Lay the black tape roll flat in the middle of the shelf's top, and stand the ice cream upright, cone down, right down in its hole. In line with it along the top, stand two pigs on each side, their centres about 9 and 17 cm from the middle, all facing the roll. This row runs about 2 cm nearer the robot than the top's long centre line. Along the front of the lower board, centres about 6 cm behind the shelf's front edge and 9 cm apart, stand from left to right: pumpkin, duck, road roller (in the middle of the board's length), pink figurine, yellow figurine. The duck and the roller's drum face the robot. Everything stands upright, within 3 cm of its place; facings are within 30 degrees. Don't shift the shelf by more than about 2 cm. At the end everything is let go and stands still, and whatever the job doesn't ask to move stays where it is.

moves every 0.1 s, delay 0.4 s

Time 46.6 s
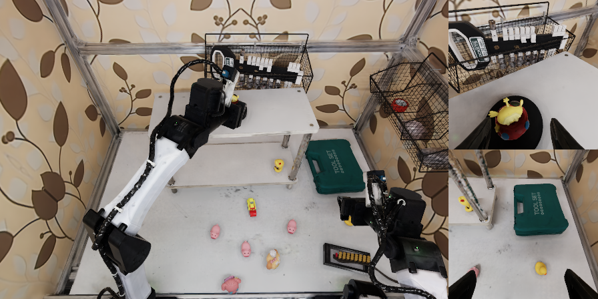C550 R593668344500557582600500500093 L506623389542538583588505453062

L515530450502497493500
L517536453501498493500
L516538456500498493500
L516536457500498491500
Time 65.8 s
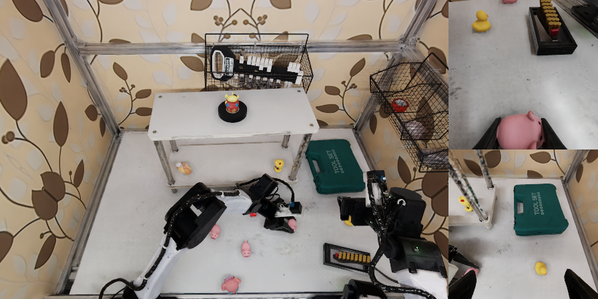C550 R593668344500557582600500500093 L557716344579555474469499405039

L450434517496468508500
L449435517496468506500
L447434517497467504500
L447429518498466502500
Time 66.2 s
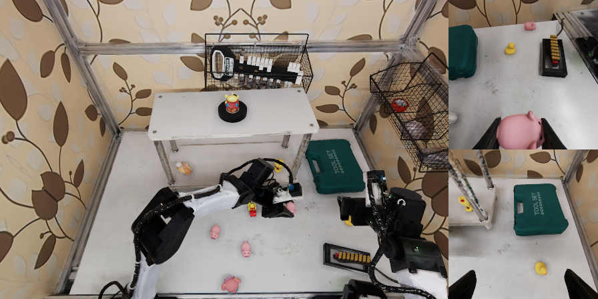C550 R593668344500557582600500500093 L550688347582557493489503401039

L445424520500465500500
L442423521502463498500
L437428524502461497500
L433433526503460497500
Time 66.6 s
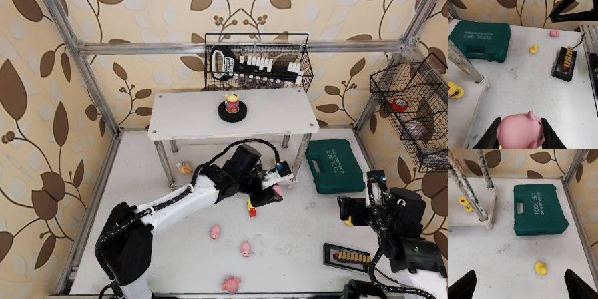C550 R593668344500557582600500500093 L537668351577562516519501402039

L430438533503458496500
L428442538504457495500
L428450546505455493500
L430456551506454493500
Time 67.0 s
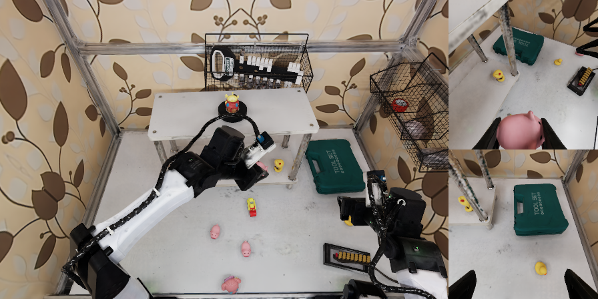C550 R593668344500557582600500500093 L520642358567559546555502416039

L437469557505456493500
L444481563504458494500
L452496560501463496500
L458502555501468497500
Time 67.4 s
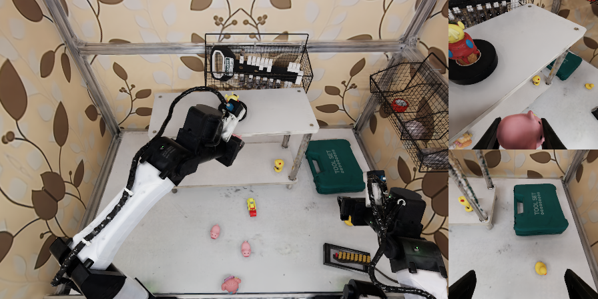C550 R593668344500557582600500500093 L503628369548553569581502442039

L467504543501475498500
L473502535501481499500
L481504522501487500500
L485507514500491501500
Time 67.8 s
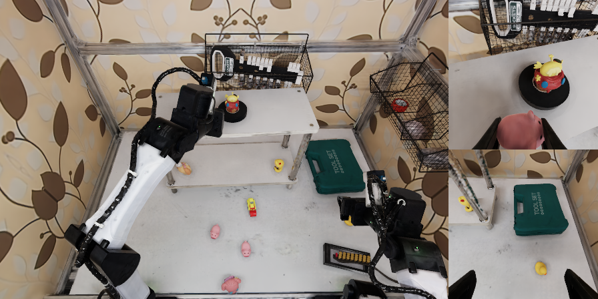C550 R593668344500557582600500500093 L487624390517550585598499480039

L488505506500494501500
L490502504500495501500
L490502504500496501500
L491502504500496501500
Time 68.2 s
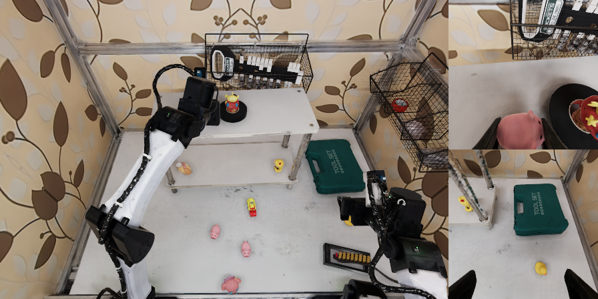C550 R593668344500557582600500500093 L483627399507552585600499493039

L491499503501496501500
L491498503502497501500
L492497503502497500500
L494498502
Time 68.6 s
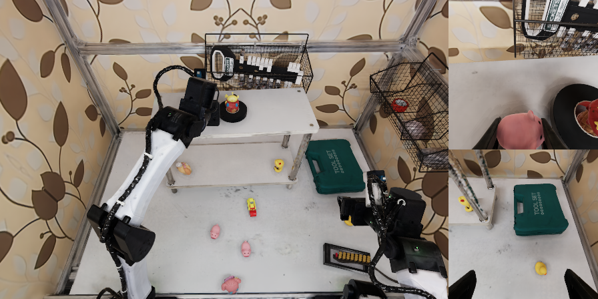C550 R593668344500557582600500500093 L483628399505553585600499495039

L498497501
L500497500
L501495499
L501496499
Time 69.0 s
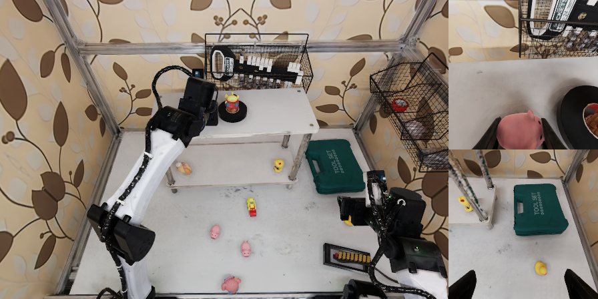C550 R593668344500557582600500500093 L481629400502553585600500497039

L500497498
L500497498
L500495497
L500494497
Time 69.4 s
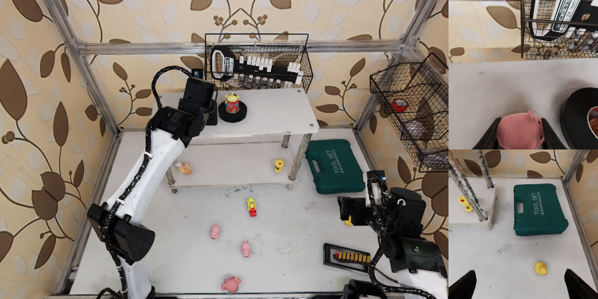C550 R593668344500557582600500500093 L480629400502552585600500498039

L500494497
L500495498
L500496498
hold
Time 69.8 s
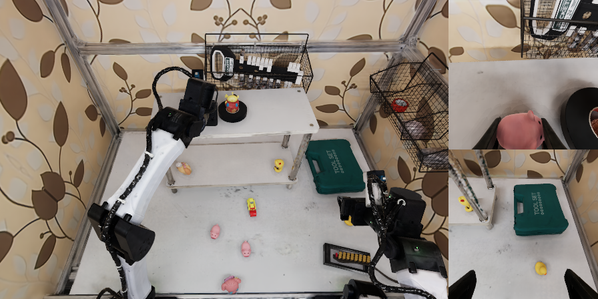C550 R593668344500557582600500500093 L481630401502552585600500498039

hold
hold
L500507499498500501500
L500514498496500502500
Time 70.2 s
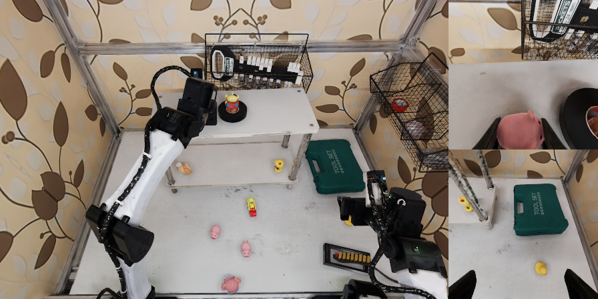C550 R593668344500557582600500500093 L480628400502551586600499498039

L499517498496500503500
L499519498495500503500
L499514499496500502526
L499508500498500501526
L499507500498500501516
L500507500
L500507499
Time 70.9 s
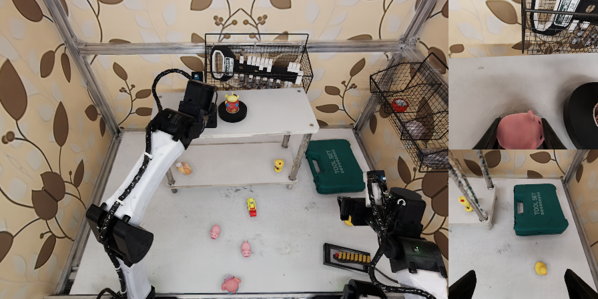C550 R593668344500557582600500500093 L480631400501554584600501498044

L500507499
L500491500502500499500
L500473500506500497500
L501459500510501495500
L500451500512500494500
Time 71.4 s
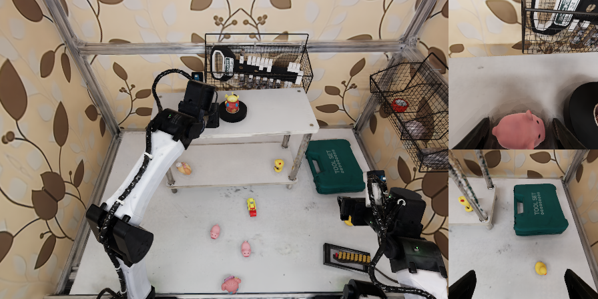C550 R593668344500557582600500500093 L480632400501554584600501498065

L508469484508508497500
L515484469505515500500
L524498445503525502500
L533499429504533502500
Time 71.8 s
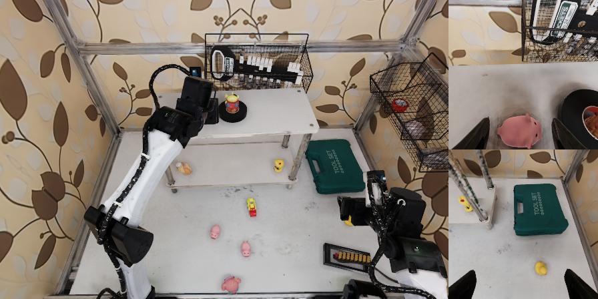C550 R593668344500557582600500500093 L480625400503549587600498498065

L538504423506538501500
L540508424507540500500
L540523433506540501500
L542536440505540501500
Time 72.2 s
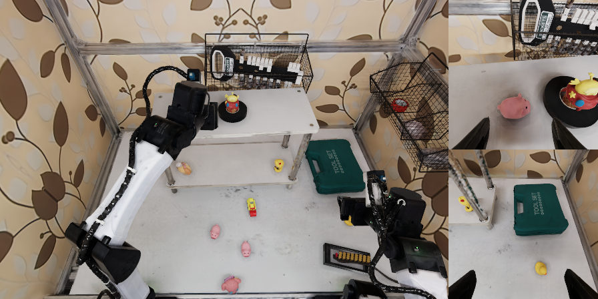C550 R593668344500557582600500500093 L483623384518547586598498481065

L541548449504538502500
L539554453504537502500
L536556459504536501500
L534556462505535500500
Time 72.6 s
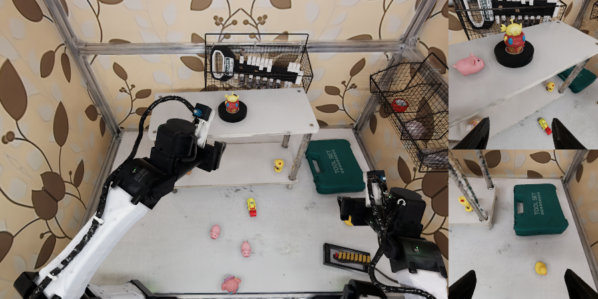C550 R593668344500557582600500500093 L491628362545544578587499450065

L532556464506534499500
L531556465507534498500
L527556466508533497500
L525555467509532496500
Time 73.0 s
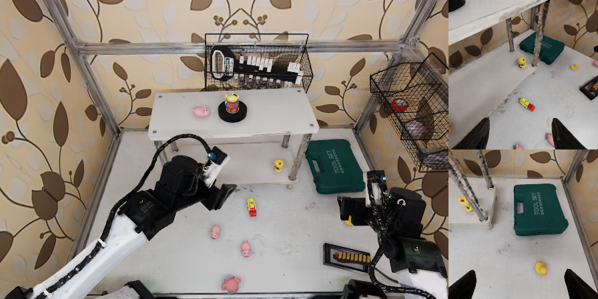C550 R593668344500557582600500500093 L499651346565549557566500425065

L522554470508529496500
L520554473507526497500
L516547479504520497500
L514541483503515498500
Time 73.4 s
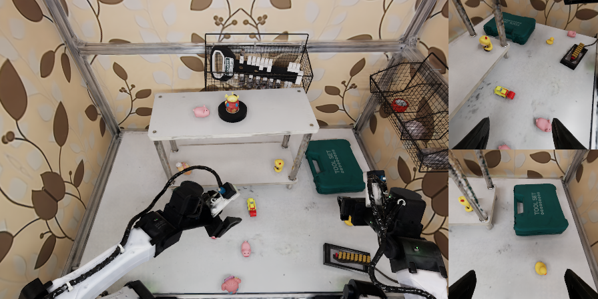C550 R593668344500557582600500500093 L505675336578552536542501409065

L511531487501511499500
L509526489499509500500
L507513493499507499500
L506506494500505498500
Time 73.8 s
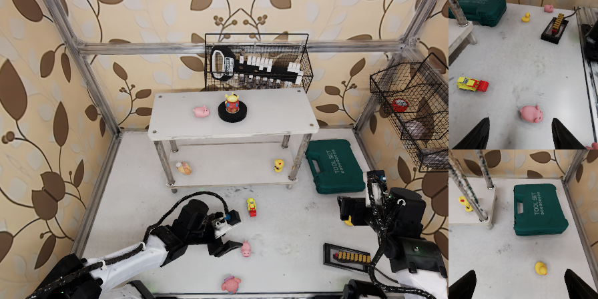C550 R593668344500557582600500500093 L507696327582554519523500403065

L504502494500505498500
L504502494500504499500
L503503494499504499500
L503504494499504499500
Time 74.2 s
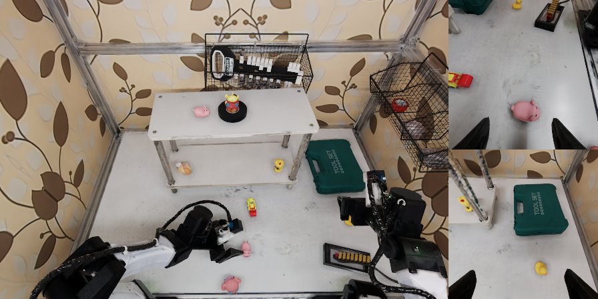C550 R593668344500557582600500500093 L509704325582556515518499402065

L502504495499504500500
L501504496
L500501497
hold
